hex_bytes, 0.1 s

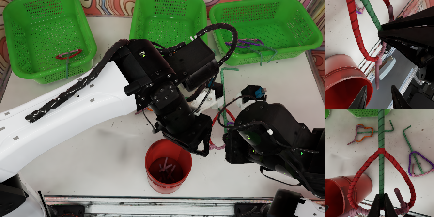R 166 493 178, -26 84 48, 97 23 11, 7. L 88 466 147, 48 82 -30, 60 -56 -57, 34. Camera 690, 3 89 45, 100 -3 0

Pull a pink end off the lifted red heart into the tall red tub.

800800800800800800F0F7FE7FF8168008008009FA
